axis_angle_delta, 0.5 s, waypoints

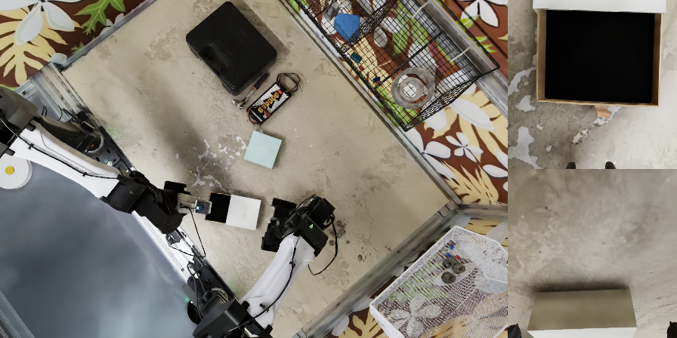R 265 -225 61, -21 27 -94, -80 -60 1, 94. L 126 -38 60, 31 -33 -89, -75 -66 -2, 20. Camera 278 -135 924, 6 7 -100, 77 -63 0

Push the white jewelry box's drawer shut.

right position: 0.0 0.0 0.0; gripper: 9.5
left position: 0.2 -0.6 0.8; rotation: -0.89 -0.45 -0.06 2.4; gripper: 2.1
